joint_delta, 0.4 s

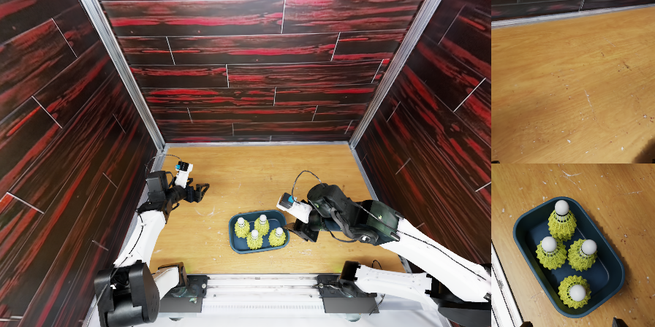R joints 56 58 70 -62 -2 -9, 141 -83 286, 33 56 -76, 90 -43 8, 48. L joints 9 65 41 -11 38 11, 336 251 202, 72 -52 -46, -48 -85 22, 85. Camera -118 45 884, 63 2 -77, 0 -100 -2

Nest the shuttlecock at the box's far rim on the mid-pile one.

done
